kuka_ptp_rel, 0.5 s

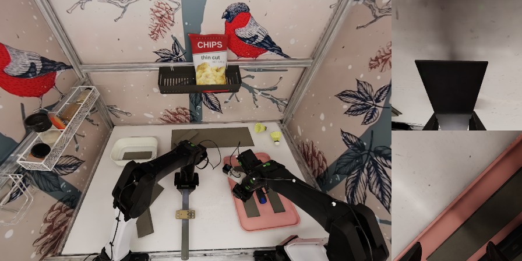R joints 26 79 54 -51 -4 -25, 248 -178 86, 18 16 -97, 76 -65 3, 63. L joints -41 123 100 -82 6 -41, 254 62 63, -26 9 -96, 1 -100 -10, 27. Camera -62 18 811, 68 -1 -73, -2 -100 -1

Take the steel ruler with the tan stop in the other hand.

R: PTP_REL {A1 24.46, A2 8.83, A3 7.29, A4 -0.47, A5 -0.05, A6 -5.24}
R: GRIP(63.5)
L: GRIP(12.8)
